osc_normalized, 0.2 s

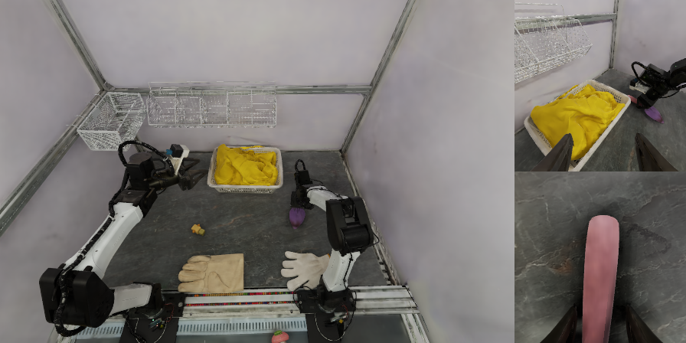R 399 -269 11, 36 -7 -93, -18 -98 1, 45. L 372 139 317, 57 -80 -18, -82 -58 2, 59. Camera -111 -43 879, 63 -3 -77, -3 -100 1

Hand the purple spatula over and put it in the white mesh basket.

[-0.001, 0.001, -0.002, 0.000, 0.000, 0.000, 0.01, 0.000, 0.000, 0.000, 0.000, 0.000, 0.000, -0.28]
